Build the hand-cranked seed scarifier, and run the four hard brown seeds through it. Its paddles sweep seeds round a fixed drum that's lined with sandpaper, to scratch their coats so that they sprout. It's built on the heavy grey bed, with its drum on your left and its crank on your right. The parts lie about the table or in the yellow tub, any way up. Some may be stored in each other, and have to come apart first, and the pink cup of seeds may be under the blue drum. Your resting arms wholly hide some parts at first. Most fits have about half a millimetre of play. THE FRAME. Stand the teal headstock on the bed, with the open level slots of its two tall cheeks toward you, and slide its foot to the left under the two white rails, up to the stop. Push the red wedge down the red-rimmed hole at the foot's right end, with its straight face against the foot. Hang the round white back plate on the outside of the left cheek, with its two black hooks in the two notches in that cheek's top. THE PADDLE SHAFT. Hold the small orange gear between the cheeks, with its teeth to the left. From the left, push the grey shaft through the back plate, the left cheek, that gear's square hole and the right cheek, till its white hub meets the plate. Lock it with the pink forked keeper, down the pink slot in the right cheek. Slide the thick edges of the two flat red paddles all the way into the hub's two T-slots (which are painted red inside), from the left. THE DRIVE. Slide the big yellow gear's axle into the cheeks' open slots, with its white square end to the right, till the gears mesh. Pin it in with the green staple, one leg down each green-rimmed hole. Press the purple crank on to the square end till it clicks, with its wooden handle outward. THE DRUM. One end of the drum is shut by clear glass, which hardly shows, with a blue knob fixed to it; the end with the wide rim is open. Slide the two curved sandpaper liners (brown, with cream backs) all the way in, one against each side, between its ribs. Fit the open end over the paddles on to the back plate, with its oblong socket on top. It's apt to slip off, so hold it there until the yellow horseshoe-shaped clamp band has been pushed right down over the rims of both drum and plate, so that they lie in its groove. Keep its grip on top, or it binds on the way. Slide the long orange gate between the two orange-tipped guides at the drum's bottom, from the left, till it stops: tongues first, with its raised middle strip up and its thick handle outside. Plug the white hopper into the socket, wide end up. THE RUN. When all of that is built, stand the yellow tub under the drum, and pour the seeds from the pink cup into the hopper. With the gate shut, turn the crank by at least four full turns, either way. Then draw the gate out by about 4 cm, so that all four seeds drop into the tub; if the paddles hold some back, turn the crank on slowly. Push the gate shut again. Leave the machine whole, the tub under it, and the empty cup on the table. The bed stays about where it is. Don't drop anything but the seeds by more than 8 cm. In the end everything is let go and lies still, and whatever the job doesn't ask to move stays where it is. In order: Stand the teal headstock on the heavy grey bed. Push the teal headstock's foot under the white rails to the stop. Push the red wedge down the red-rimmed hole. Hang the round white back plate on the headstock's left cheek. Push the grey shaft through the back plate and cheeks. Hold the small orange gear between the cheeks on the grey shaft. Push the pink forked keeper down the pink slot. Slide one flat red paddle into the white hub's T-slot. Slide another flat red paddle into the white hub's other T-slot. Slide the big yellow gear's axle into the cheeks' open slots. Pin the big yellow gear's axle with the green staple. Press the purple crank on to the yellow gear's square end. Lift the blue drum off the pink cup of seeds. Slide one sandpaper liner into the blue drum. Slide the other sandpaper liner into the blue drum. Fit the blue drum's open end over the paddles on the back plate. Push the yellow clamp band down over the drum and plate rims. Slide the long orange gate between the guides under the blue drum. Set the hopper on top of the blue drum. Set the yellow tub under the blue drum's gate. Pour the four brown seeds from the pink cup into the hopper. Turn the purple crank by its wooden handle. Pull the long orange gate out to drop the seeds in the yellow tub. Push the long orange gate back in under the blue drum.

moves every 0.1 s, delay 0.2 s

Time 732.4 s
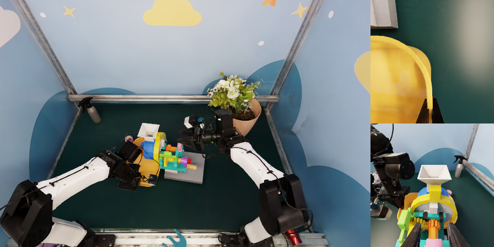C551 R496662363404523515515498599037 L451710336522597510485514402005

L509506501497500494495
L508505499496500494495
L507504498496500494495
L507505497496500494495
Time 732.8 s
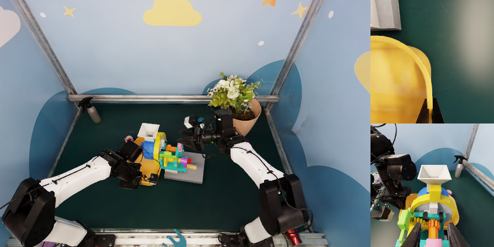C551 R496662363404523515515498599037 L452711337523597511485515402005

L507505497496501495495
L508505497496501495495
L506504496496501496495
L504503495496500497495
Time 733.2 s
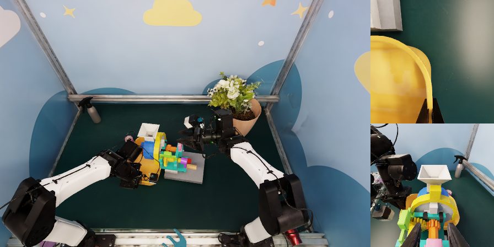C551 R496662363404523515515498599037 L452711338525596511486515402005

L502502495497500498495
L500502495
L499503496
L498503496
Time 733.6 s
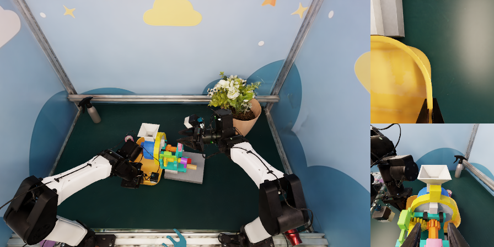C551 R496662363404523515515498599037 L454711338528596509486514402005

L499503496
L499502497
L498502497
L498502497
L498502497
